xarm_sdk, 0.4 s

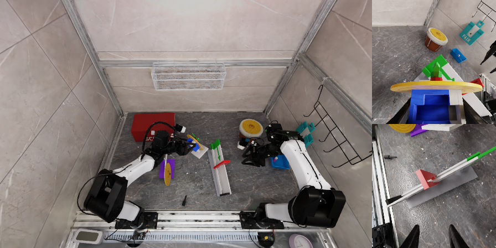R 237 -229 201, 8 58 -81, 94 -31 -13, 40. L 329 40 199, 40 -86 -31, -71 -50 49, 56. Camera -116 60 901, 64 0 -77, 0 -100 0
right.set_servo_cartesian([236.6, -228.9, 201.0, -171.1, -34.8, 66.8])
right.set_gripper_position(356)
left.set_servo_cartesian([329.1, 39.9, 199.4, 122.2, -54.3, -2.5])
left.set_gripper_position(501)

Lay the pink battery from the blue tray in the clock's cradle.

right.set_servo_cartesian([261.3, -292.6, 178.9, -180.7, -18.3, 71.5])
right.set_gripper_position(363)
left.set_servo_cartesian([383.5, 60.4, 188.5, 132.6, -50.1, 4.0])
left.set_gripper_position(142)
